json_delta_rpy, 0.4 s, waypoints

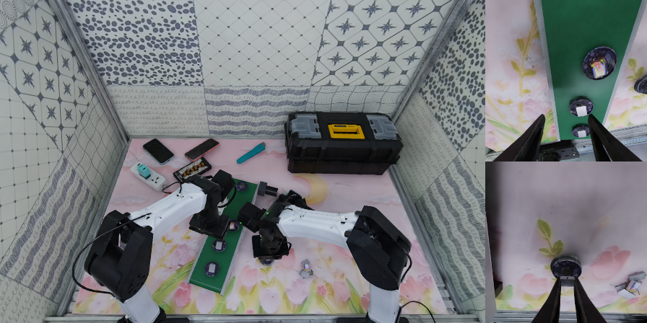R 204 -25 34, -1 0 -100, 7 -100 0, 16. L 257 151 86, -1 0 -100, -35 -94 0, 59. Camera -111 59 887, 64 0 -77, 0 -100 0

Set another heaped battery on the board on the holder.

{"right": {"position": {"x": 0.0, "y": 0.0, "z": -6.0}, "rotation": {"roll": 0.3, "pitch": -0.4, "yaw": 0.0}, "grip": 0.13}, "left": {"rotation": {"roll": 0.5, "pitch": -0.1, "yaw": 0.1}, "grip": 0.66}}
